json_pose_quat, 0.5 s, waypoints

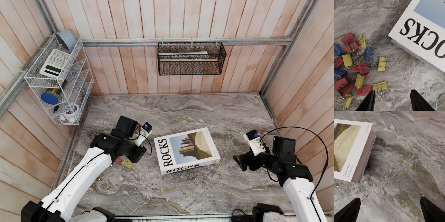R 245 -278 149, 63 32 -70, 41 -91 -4, 88. L 268 175 169, 40 -24 -88, -68 -72 -11, 49. Camera -118 60 886, 64 -1 -77, -3 -100 -1
{"right": {"position": [0.245, -0.278, 0.149], "rotation": [0.101, -0.904, -0.187, -0.371], "gripper": 0.088}, "left": {"position": [0.268, 0.175, 0.169], "rotation": [0.037, 0.897, -0.370, 0.241], "gripper": 0.049}}

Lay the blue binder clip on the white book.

{"right": {"position": [0.248, -0.295, 0.149], "rotation": [0.066, -0.914, -0.157, -0.367]}, "left": {"position": [0.306, 0.232, 0.150], "rotation": [0.029, 0.888, -0.435, 0.143], "gripper": 0.048}}
